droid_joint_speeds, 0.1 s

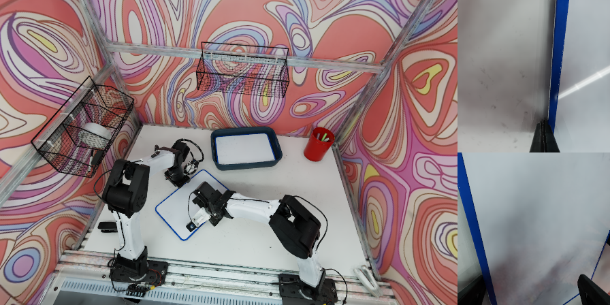R joints 60 116 76 -22 3 -84, 246 101 35, 28 38 -88, 53 70 48, 90. L joints -12 114 76 -49 -4 27, 361 240 13, 6 5 -100, -61 -79 -7, 0. Camera -116 -9 881, 63 3 -78, 8 -100 3

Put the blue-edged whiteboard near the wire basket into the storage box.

[0.02, -0.20, -0.36, 0.39, 0.03, -0.03, 0.08, 0.01, 0.00, -0.01, 0.02, 0.01, 0.02, 1.00]
